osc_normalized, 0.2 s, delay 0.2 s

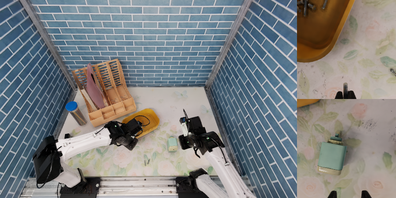R 189 -251 170, 40 11 -91, 27 -96 0, 30. L 201 40 114, 23 -17 -96, -60 -80 0, 4. Camera -122 -51 901, 63 -1 -77, -1 -100 1

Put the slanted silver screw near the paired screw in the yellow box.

[0.000, 0.000, 0.000, 0.000, 0.000, 0.000, 0.37, 0.170, -0.033, -0.019, -0.007, -0.010, 0.020, 0.96]
